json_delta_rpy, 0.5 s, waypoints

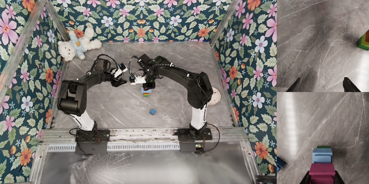R 274 -17 106, -1 22 -98, 100 2 -1, 31. L 352 125 87, 29 -72 -64, -92 -38 2, 60. Camera -197 32 959, 46 0 -89, -2 -100 0

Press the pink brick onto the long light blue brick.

{"right": {"position": {"x": -1.7, "y": -2.0, "z": -0.3}, "rotation": {"roll": 0.4, "pitch": -0.6, "yaw": 0.2}, "grip": 0.00}, "left": {"position": {"x": -0.7, "y": 0.2, "z": 0.3}, "rotation": {"roll": 0.2, "pitch": -0.4, "yaw": -0.3}, "grip": 0.65}}
